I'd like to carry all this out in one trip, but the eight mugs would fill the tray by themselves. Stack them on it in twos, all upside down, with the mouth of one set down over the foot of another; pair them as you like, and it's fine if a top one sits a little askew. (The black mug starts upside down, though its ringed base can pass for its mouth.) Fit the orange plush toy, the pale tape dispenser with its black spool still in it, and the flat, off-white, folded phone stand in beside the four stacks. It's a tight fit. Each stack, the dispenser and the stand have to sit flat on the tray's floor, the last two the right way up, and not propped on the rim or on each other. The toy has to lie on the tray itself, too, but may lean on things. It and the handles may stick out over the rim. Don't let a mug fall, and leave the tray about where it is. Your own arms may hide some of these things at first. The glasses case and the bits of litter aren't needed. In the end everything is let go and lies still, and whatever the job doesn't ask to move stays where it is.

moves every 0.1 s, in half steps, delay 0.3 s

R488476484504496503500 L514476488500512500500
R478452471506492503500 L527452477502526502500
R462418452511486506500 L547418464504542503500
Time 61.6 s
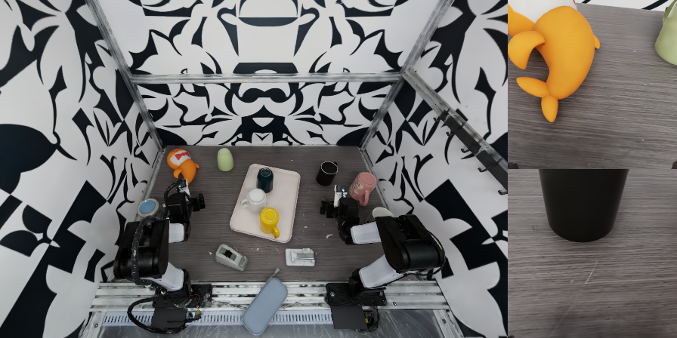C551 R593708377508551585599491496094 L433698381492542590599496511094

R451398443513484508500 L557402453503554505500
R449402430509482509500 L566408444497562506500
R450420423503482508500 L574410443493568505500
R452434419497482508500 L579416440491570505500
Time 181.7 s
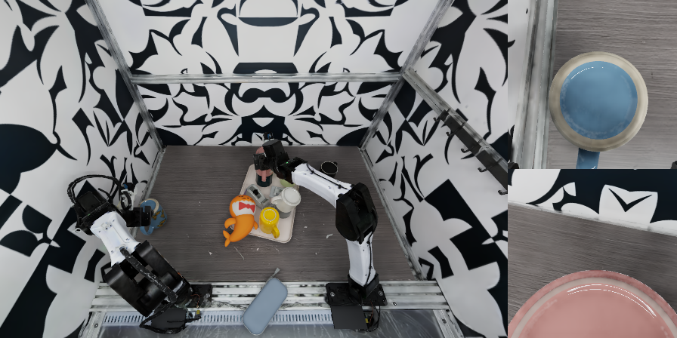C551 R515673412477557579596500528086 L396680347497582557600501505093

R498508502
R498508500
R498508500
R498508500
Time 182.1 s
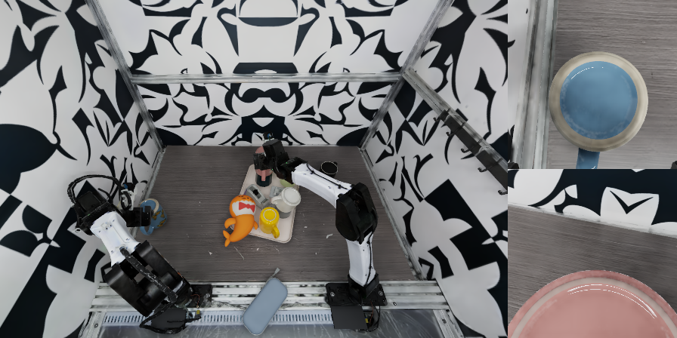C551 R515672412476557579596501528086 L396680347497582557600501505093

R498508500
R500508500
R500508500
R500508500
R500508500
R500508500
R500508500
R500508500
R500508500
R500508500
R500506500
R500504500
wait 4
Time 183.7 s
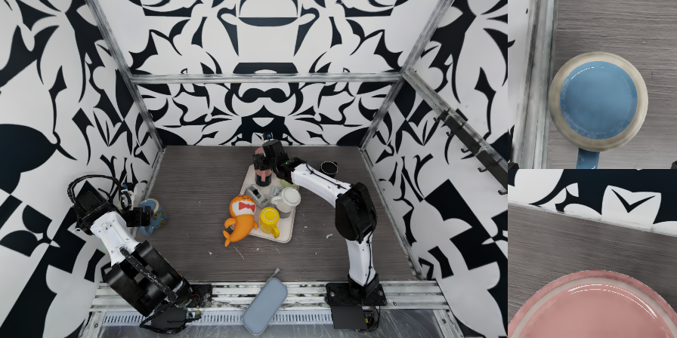C551 R514673412476557579596501529086 L396680347497582557600501505093

R500500500500500500514 L502516512
R500500500500500500509 L505532525502502498500
R502500500500500500508 L504542531
R507510495495500495500 L506554533
R517500466491500493500 L504550531
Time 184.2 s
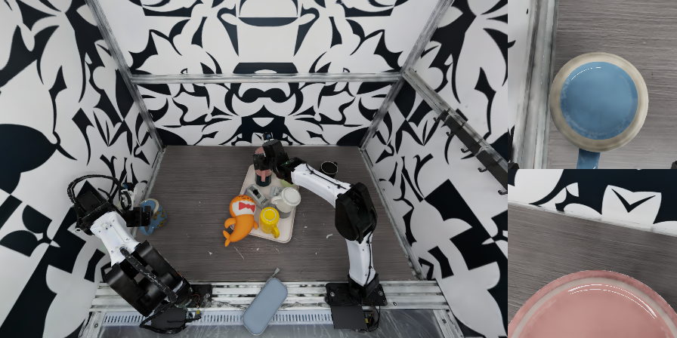C551 R514672413476556579596501529089 L396680347496582557600501505093

R526482441491500493500 L500542528
R536458412493502495500 L499540524
R541438395495502495500 L497542524
R561440393493504495500 L499544522
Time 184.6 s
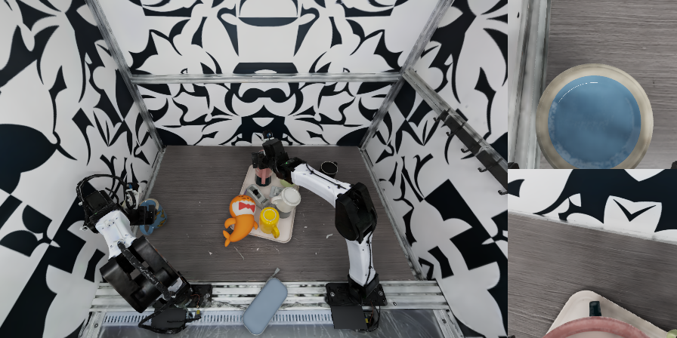C551 R514671413475554580596502529093 L397686351498581558600500503093

R584460400487508492500 L497546522
R621514438477512489500 L497544520
R639556470472514486500 L496546518
R656584497468516486500 L496546518
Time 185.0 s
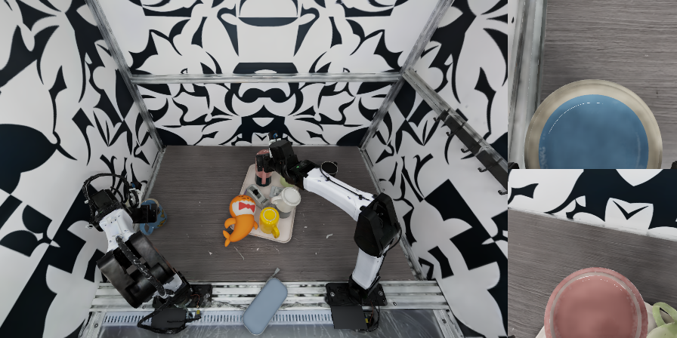C551 R519658399473553580595503530093 L397690355499581559600499503093

R651594500466512485500 L498546518
R638584495467506487500 L498536514
R632572492471502490500 L499528506
R630566491471500492500 L498522502
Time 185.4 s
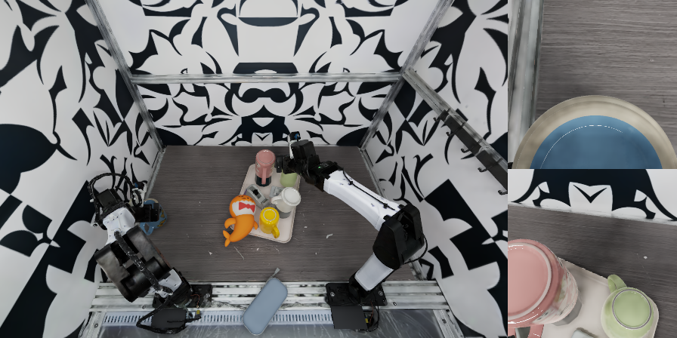C551 R540661397482560578598503521093 L397694358499581559600499503093

R631566489471500492500 L500522498
R627568489471500492500 L501522496496496501500
R625578489467500493500 L503524496494496501500
R609584487467498493500 L503520496
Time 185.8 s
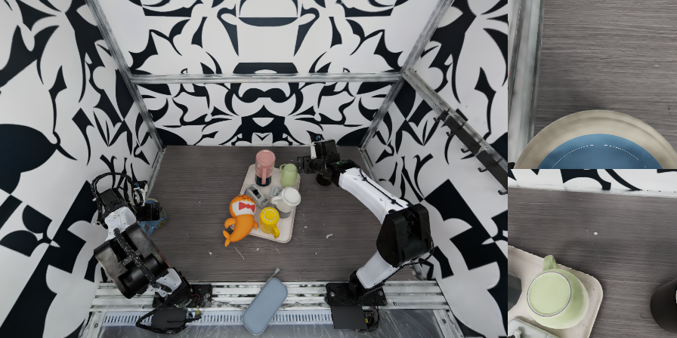C551 R564669401489568572599502513093 L396695360498580560600500503093

R597588487464498495500 L500510500
R568568487470494496500 L498504500
R550548489476494497500
R524532485482494500500
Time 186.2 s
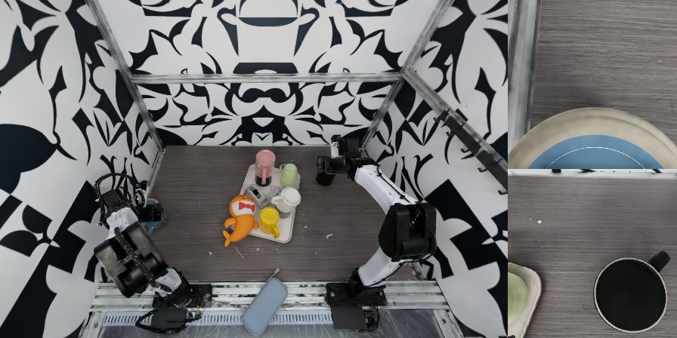C551 R584674403495573568600501507093 L397697359497581558600500504093

R506528483486494500500
R498528482486494500500
R498528482486496500500
R498528482486496500500
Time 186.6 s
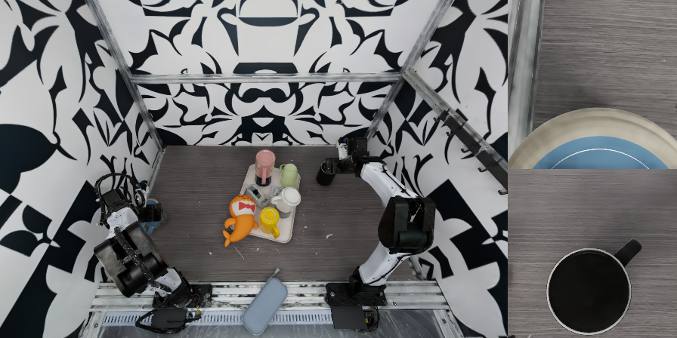C551 R594680404497578562600499507093 L396698359496582558600501505093

R498528482486496500500
R500524484488498500500
R502516488492498501500
R501508492
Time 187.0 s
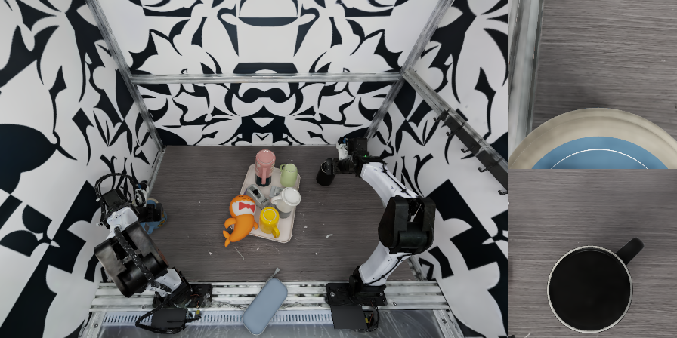C551 R594681404496579561600499508093 L396698359496582558600501505093

R503502496
hold
hold
L500500500500502498460
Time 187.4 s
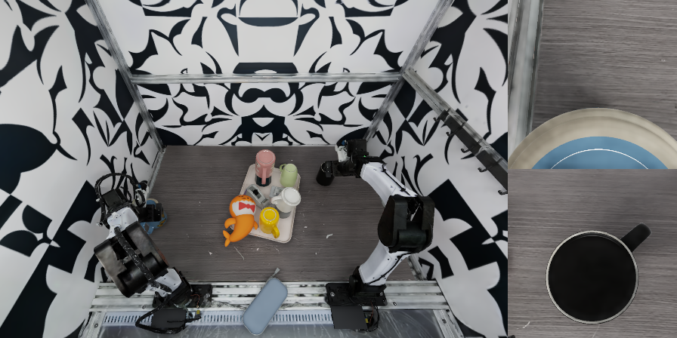C551 R594683402495582557600500509093 L396698359496582558600501505093

L500500500500502498460
L500500500500500500460
L500500500500500500460
L500500500500500500460
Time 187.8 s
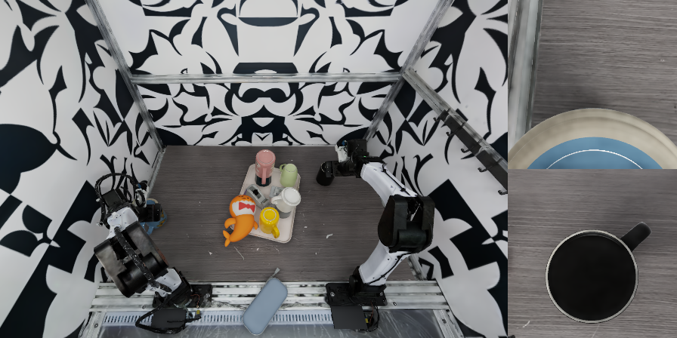C551 R594683402495582557600500509093 L397698359497582558600501505085

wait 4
L497460504504502501490
L495420509508502503490
L512382504508502503490
L526346504511504508490
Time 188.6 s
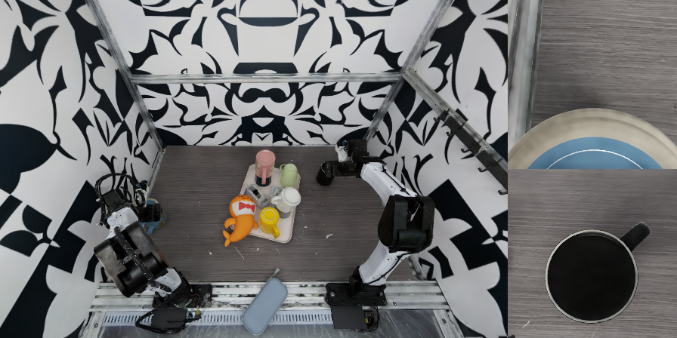C551 R594683402495582557600500509093 L397698359497582557600500505085

L566352489515506510490
L604374474515506508490
L633410454508504503490
L639434442502500498490
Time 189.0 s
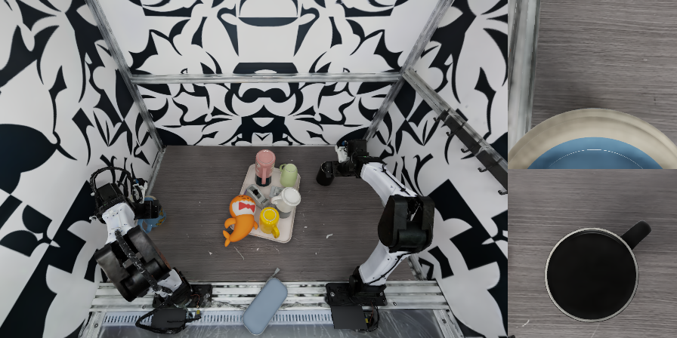C551 R594684402495582557600500509093 L399687358499583555600499504085

L634446437498496498490
L625446438498494498490
L619444441502490498490
L614442445504488501490
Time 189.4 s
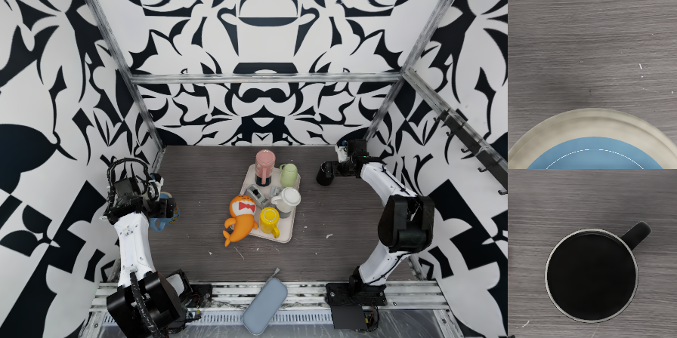C551 R594684402495582557600500509093 L419675353502581558600501496085

L612440461508484501490
L608434476512480500490
L604436504518474498490
L603442526521468497490
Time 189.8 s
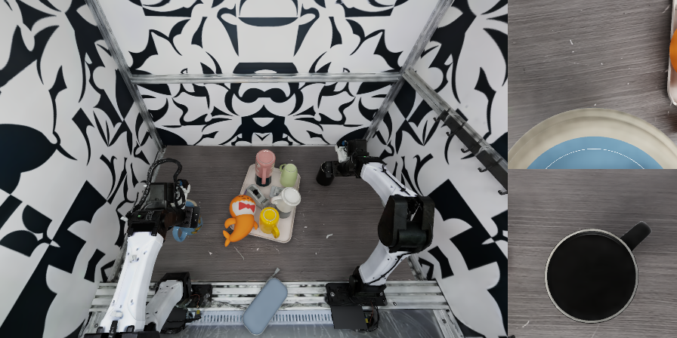C551 R594684402495582557600500509093 L448671341509585551599499485085

L607450547523468495490
L613450560523470493490
L620446567528474490490
L629442572530480486490
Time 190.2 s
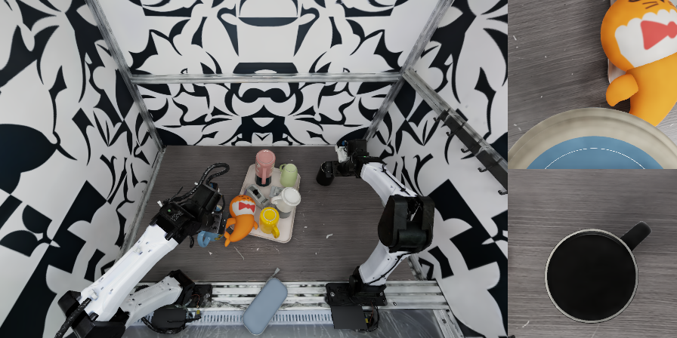C551 R594684402495582557600500509093 L471668337508588547598502480085

L636442571528484484490
L638442569526488483490
L626442566526488485490
L615444558526490485490
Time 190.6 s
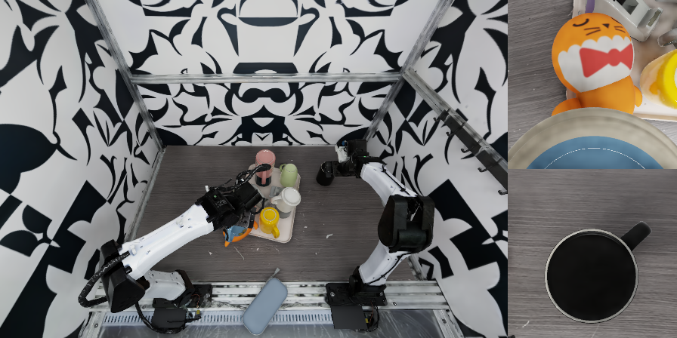C551 R594684402495582557600500509093 L489669341504588547598505483085

L586446548524490487490
L563446543524492489490
L532446535521490491490
L510446530521490493490
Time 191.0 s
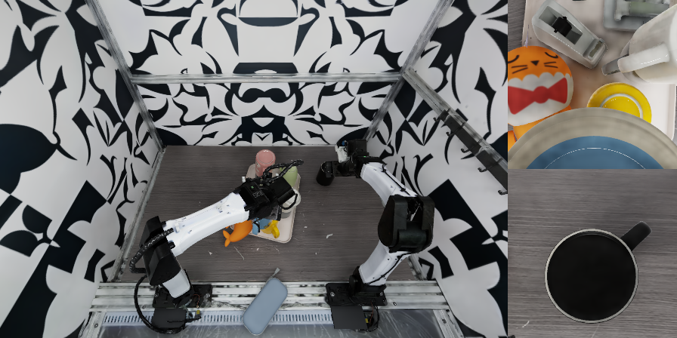C551 R594684402495582557600500509093 L514668348506587549599502483085

L499448524521490495490
L495450522521492495490
L497452522519492494490
L497452522519492494490
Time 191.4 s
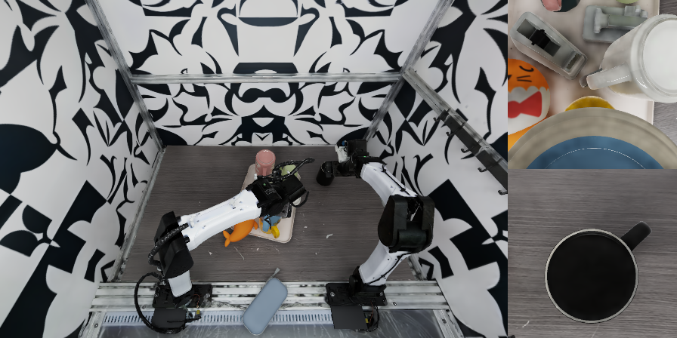C551 R594684402495582557600500509093 L520668350508586550599501484085

L497456520517494494490
L496466516515496496490
L495478507510496497490
L497482504506498497490
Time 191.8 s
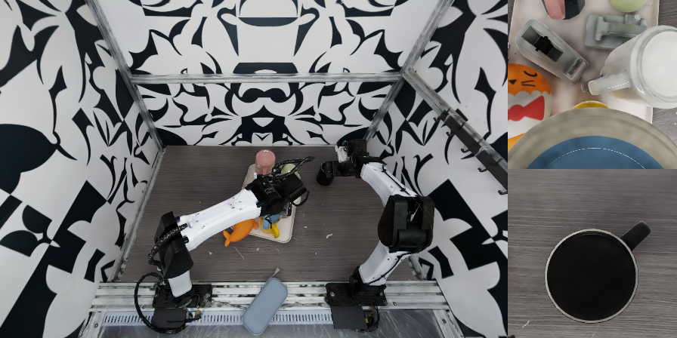C551 R594684402495582557600500509093 L520666351508585552599500485085

L500484502505500495490
L500486502503500494490
L500488502
L500494500
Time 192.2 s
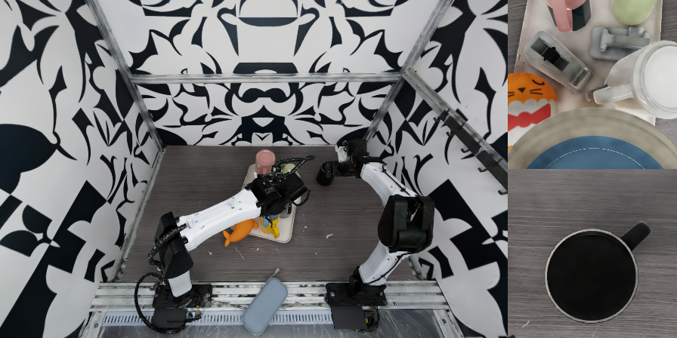C551 R594684402495582557600500509093 L520663353506583556599502487085

hold
L502504500
L500504500
L500504500
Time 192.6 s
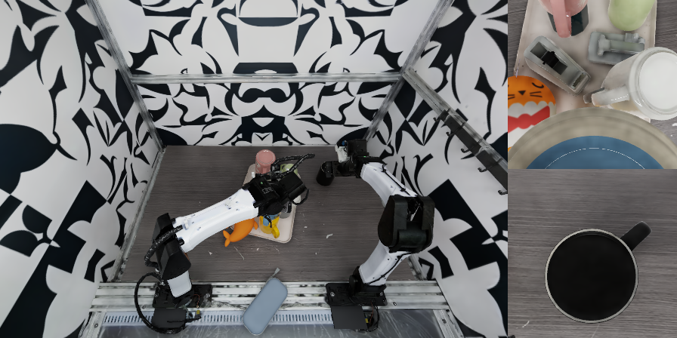C551 R594684402495582557600500509093 L520661353508581557599500487085

L500504500
L502504500
L502504500
L500504500
L502504500
L502504500
L502504500
L502524500
L502538500498500502490
L502542500
L500540498
L502534500
L502536498
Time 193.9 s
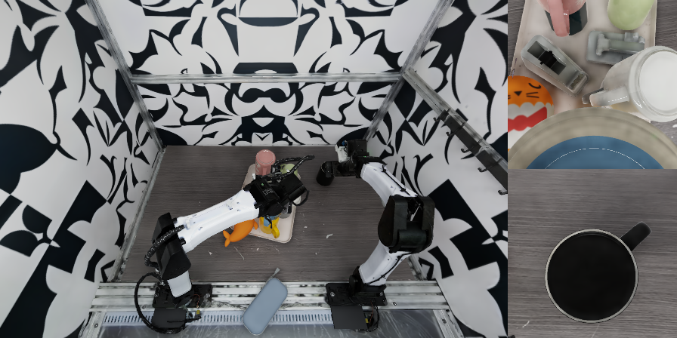C551 R594683402495582557600500509093 L520664353508582557599500487085

L500532498
L500520498
L500518498
L500518498
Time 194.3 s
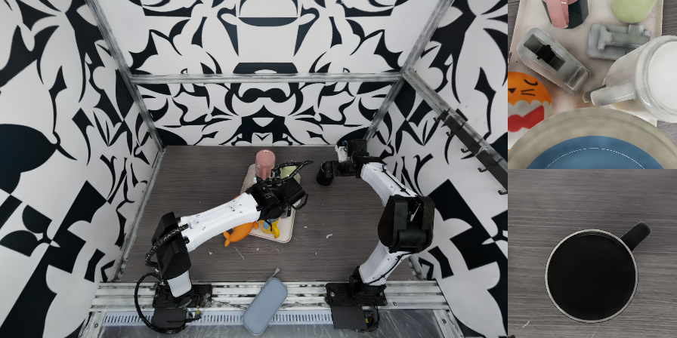C551 R594683402495582557600500509093 L520669353507582557599501487085

L498524498
L496526497
L497520495
L497512495
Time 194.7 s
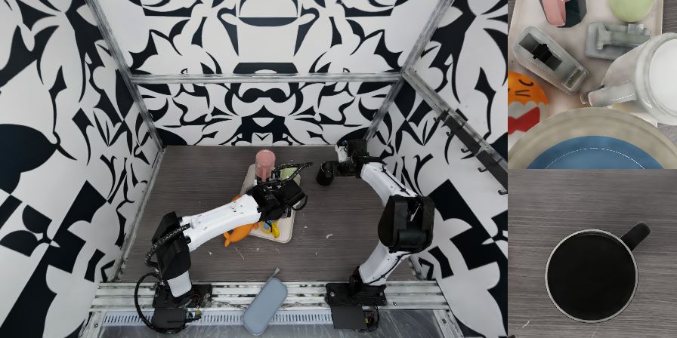C551 R594683402495582557600500509093 L521671354508582557599500487085

L499506496
L497506495
L496506497
L496506497
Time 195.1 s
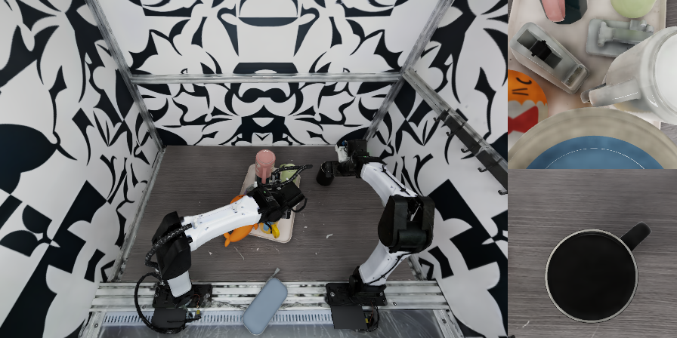C551 R594683402495582557600500509093 L521673353507582557599500487085

L498506498
L501506496
L501506496
L500506498
L500506498
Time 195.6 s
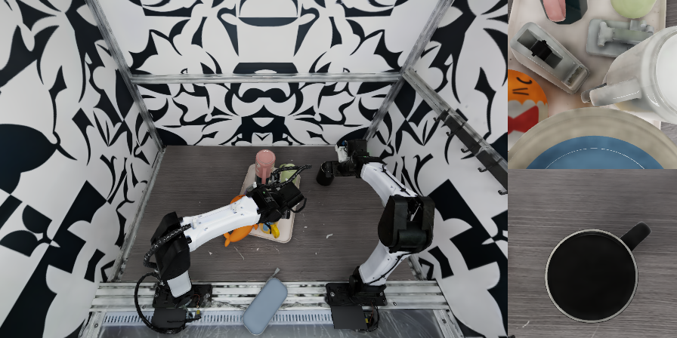C551 R594683402495582557600500509093 L520673353507582557599500487085

L500504498
L500504498
L500504498
L500504498
L500504498
L500504498
L500504498
L500504498
L500504500
L500504500
L500504498
L500504498
L500504498
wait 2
R496516512 L500504498500502502514
R495532522 L500504500500502502510
R494542529 L498504500500502502509
R493556533 L492504499
R492562529 L484482482
R492554527 L479456465
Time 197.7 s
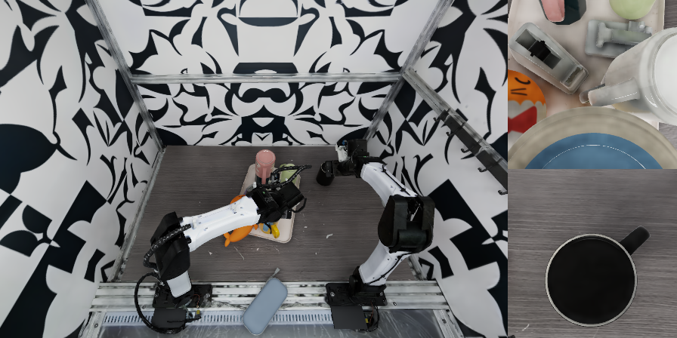C551 R594683403495581559600500509093 L521673353508581558599499487093

R492546527 L475426446
R494544527 L477396434
R492546527 L451386443512508498500
R492546529 L419394457525514497500
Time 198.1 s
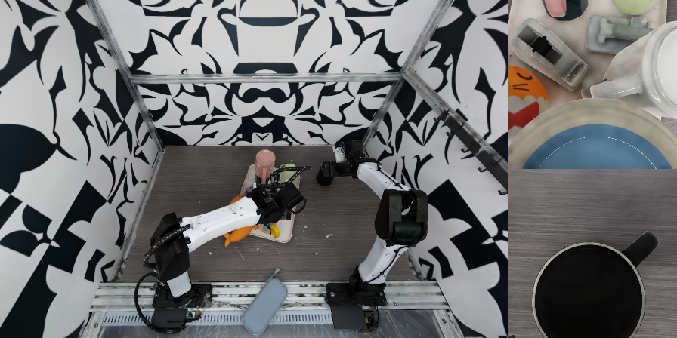C551 R594689406495581558600500509093 L520672351508582556599500487093

R490542531 L383426484541526493500
R489540533 L372450509554536491500
R489536535 L379468530564544489500
R489532537 L399462543571550481500
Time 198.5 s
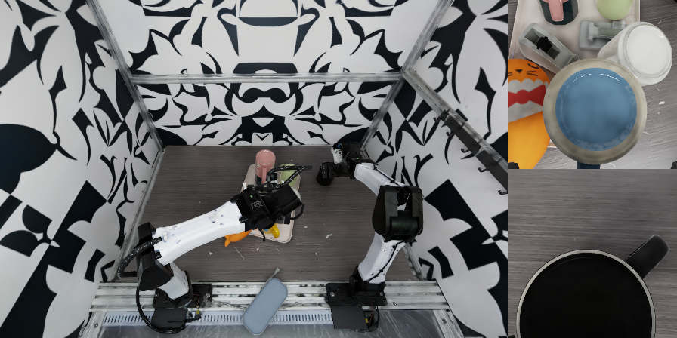C551 R594695409495582557600500509093 L515657342517578560598493480093

R490522531 L426458538569554481500
R489514525 L443452531567558483500
R489508521 L469450522560556488500
R489508519 L486456510551554493500
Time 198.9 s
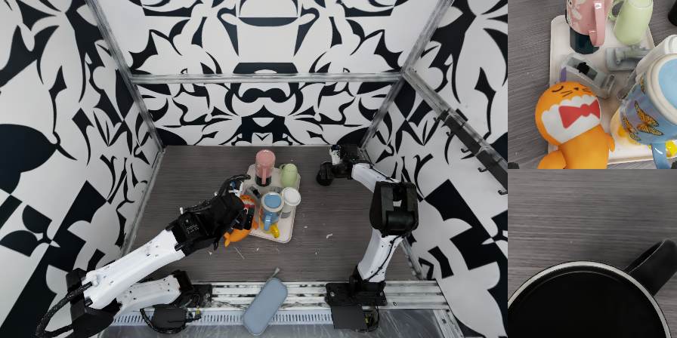C551 R594699411495582556600500509093 L490657344532560574594493465093

R489508519 L514460498539546497500
R490510517 L527466492526536500500
R490510513 L532472490518526500500
R495508505 L521478493514518500500
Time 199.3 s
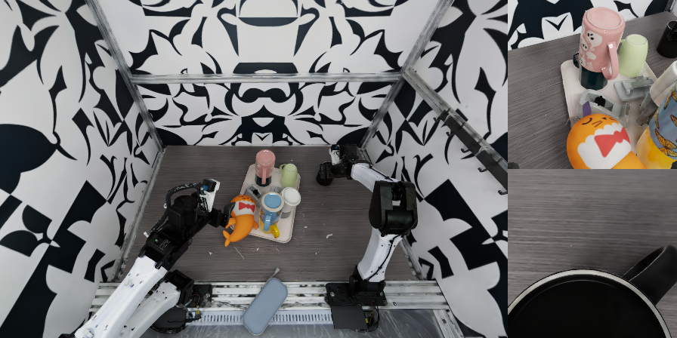C551 R594700412495582557600500509093 L477654348545539580588495453093

R500504502 L513484496512512502500
L510486497510508501500
L506490499508506501500
L502494500
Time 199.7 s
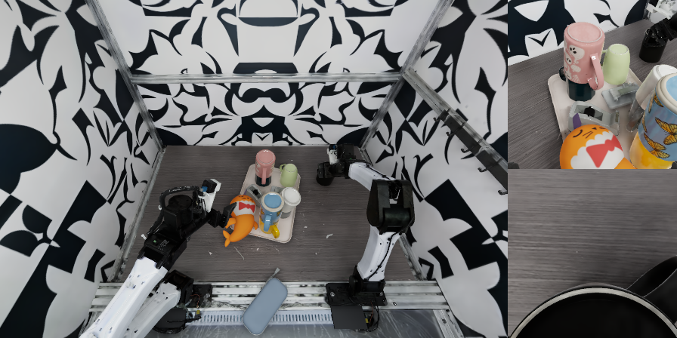C551 R593701414494582557600500510093 L480651347555533577582498442093

hold
hold
hold
hold
